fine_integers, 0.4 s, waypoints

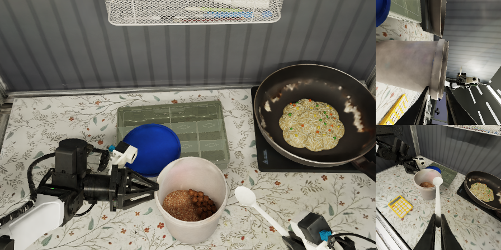R 195 -172 285, 73 50 -47, 60 -80 8, 10. L 339 84 164, 2 -99 -15, 4 -15 99, 31. Camera -5 -8 921, 56 2 -83, 1 -100 -1
19494,-17195,28478,-23392,-8470,-14498,961,33905,8394,16414,17202,505,-194,3109

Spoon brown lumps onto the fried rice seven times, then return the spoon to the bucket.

19490,-17204,28489,-23389,-8467,-14505,0,33949,8398,16546,17176,391,-98,0
